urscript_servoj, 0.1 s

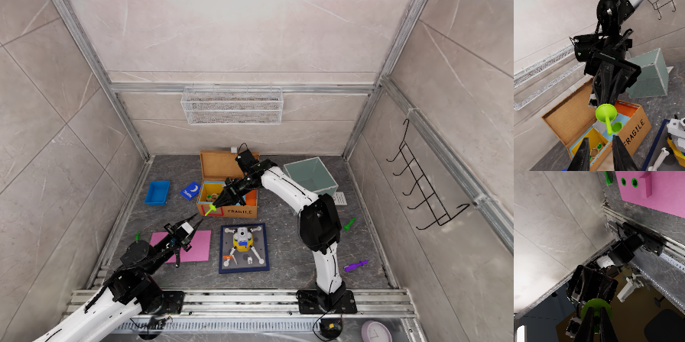R joints 37 116 104 -54 -70 59, 262 85 258, -45 83 -32, -38 -50 -78, 6. L joints -41 18 14 7 -2 29, 196 140 271, 77 -64 4, -55 -69 -47, 20. Camera -131 -48 905, 65 -1 -76, 0 -100 1
servoj([0.6481, 2.0257, 1.8114, -0.9502, -1.2152, 1.0370]) # right
rq_move(239) # right
servoj([-0.7071, 0.3074, 0.2407, 0.1172, -0.0369, 0.5148]) # left
rq_move(200) # left

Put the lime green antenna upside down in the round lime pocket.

servoj([0.6377, 2.0467, 1.8347, -0.9304, -1.2727, 1.1062]) # right
rq_move(255) # right
servoj([-0.7071, 0.3074, 0.2407, 0.1172, -0.0378, 0.5148]) # left
rq_move(202) # left
